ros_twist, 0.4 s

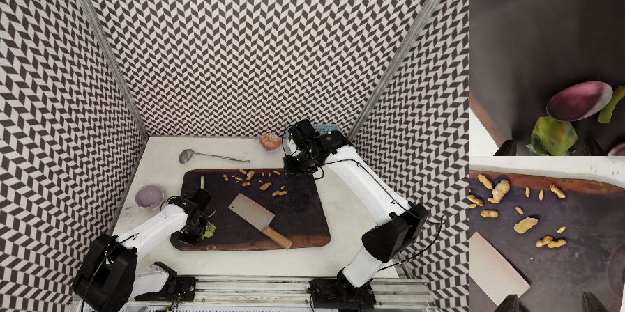R 348 -137 239, 33 10 -94, 16 -99 -5, 51. L 166 217 50, 0 -1 -100, 95 -31 1, 51. Camera -101 74 865, 63 0 -77, 1 -100 1

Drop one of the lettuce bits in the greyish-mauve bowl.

right_twist: {linear: {x: 0.000, y: 0.000, z: 0.000}, angular: {x: 0.00, y: 0.00, z: 0.00}}
right_gripper: {position: 0.050}
left_twist: {linear: {x: -0.005, y: -0.003, z: -0.001}, angular: {x: -0.01, y: -0.01, z: -0.02}}
left_gripper: {position: 0.050}
